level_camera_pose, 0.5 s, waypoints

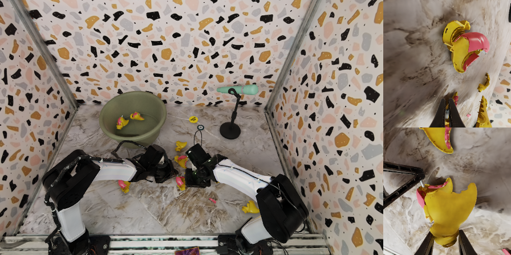R 22 811 382, -33 93 16, 95 32 8, 30. L -46 847 447, 64 72 27, 68 -70 23, 4. Camera 876, 2 76 65, 100 -3 0
R506703345467593516595532508030 L488712362564572527568430523004

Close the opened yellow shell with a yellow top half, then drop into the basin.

R503702346464592515593535512000 L489712362564572527569431522000
